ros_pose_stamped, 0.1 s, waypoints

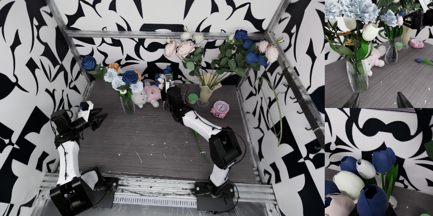R 477 -39 286, 96 21 -21, 23 -97 8, 24. L 286 280 277, 73 -66 -18, -67 -74 2, 42. Camera -164 -40 997, 56 3 -83, 5 -100 0
right_pose: {position: {x: 0.4767, y: -0.0394, z: 0.2864}, orientation: {x: -0.769, y: -0.114, z: -0.628, w: 0.042}}
right_gripper: {position: 0.0242}
left_pose: {position: {x: 0.2861, y: 0.2799, z: 0.2769}, orientation: {x: 0.717, y: -0.270, z: 0.596, w: 0.238}}
left_gripper: {position: 0.0422}

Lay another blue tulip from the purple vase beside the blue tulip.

right_pose: {position: {x: 0.4757, y: -0.0395, z: 0.3083}, orientation: {x: -0.764, y: -0.109, z: -0.635, w: 0.039}}
right_gripper: {position: 0.0209}
left_pose: {position: {x: 0.2860, y: 0.2799, z: 0.2766}, orientation: {x: 0.719, y: -0.273, z: 0.592, w: 0.239}}
left_gripper: {position: 0.0417}
